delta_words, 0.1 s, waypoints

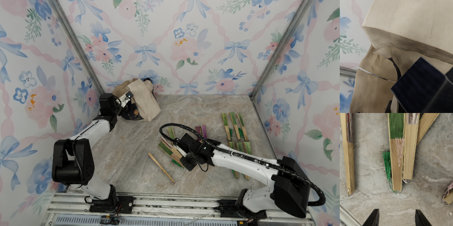R 65 742 281, -23 95 23, 71 0 71, 41. L -306 635 605, -3 39 92, 61 74 -29, 6. Camera 850, -2 78 62, 100 3 0

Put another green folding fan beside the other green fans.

R left 6 down 9 away 5 tipaway 0 close 7 L left 1 tipaway 0 close 6
